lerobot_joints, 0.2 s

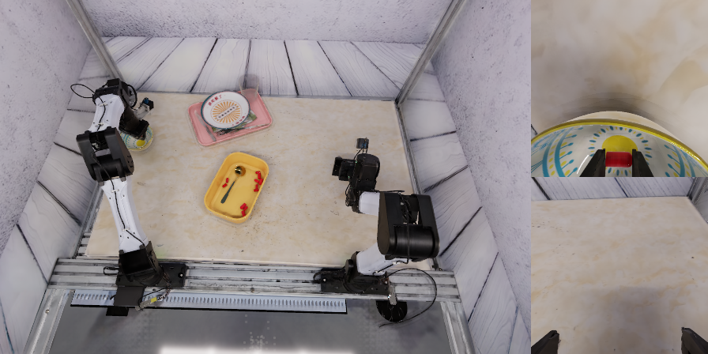R joints -1 89 26 32 4 0, 389 -326 87, 86 -9 -50, -9 -100 2, 86. L joints 16 145 129 -67 1 40, 499 448 42, 14 3 -99, -39 -92 -8, 17. Camera -165 -37 951, 48 1 -87, 3 -100 1
{"right_j1.pos": -1.4, "right_j2.pos": 88.7, "right_j3.pos": 26.2, "right_j4.pos": 32.2, "right_j5.pos": 3.6, "right_j6.pos": 0.3, "right_grip.pos": 100, "left_j1.pos": 15.8, "left_j2.pos": 144.6, "left_j3.pos": 129.2, "left_j4.pos": -66.5, "left_j5.pos": 1.0, "left_j6.pos": 39.6, "left_grip.pos": 20}

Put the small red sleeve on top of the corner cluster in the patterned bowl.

{"right_j1.pos": -1.4, "right_j2.pos": 88.7, "right_j3.pos": 26.2, "right_j4.pos": 32.2, "right_j5.pos": 3.6, "right_j6.pos": 0.3, "right_grip.pos": 100, "left_j1.pos": 15.9, "left_j2.pos": 144.4, "left_j3.pos": 128.9, "left_j4.pos": -65.1, "left_j5.pos": -0.2, "left_j6.pos": 39.3, "left_grip.pos": 15}
